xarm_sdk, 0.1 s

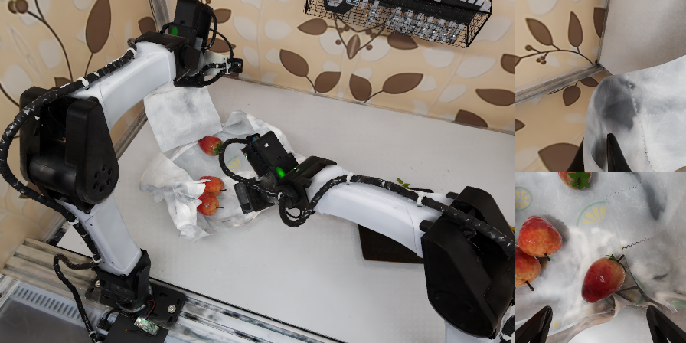R 283 120 88, 43 39 -81, 67 -74 0, 88. L 471 358 238, 68 41 -61, -61 -14 -78, 13. Camera -117 3 710, 57 18 -80, 30 -95 0
right.set_servo_cartesian([283.0, 120.3, 88.1, 179.9, -35.6, 42.0])
right.set_gripper_position(811)
left.set_servo_cartesian([471.3, 358.1, 238.0, -128.3, 8.9, -65.8])
left.set_gripper_position(115)

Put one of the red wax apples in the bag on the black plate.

right.set_servo_cartesian([300.9, 133.1, 60.7, 180.3, -35.8, 38.7])
right.set_gripper_position(809)
left.set_servo_cartesian([471.3, 358.1, 238.0, -128.2, 8.8, -65.8])
left.set_gripper_position(0)
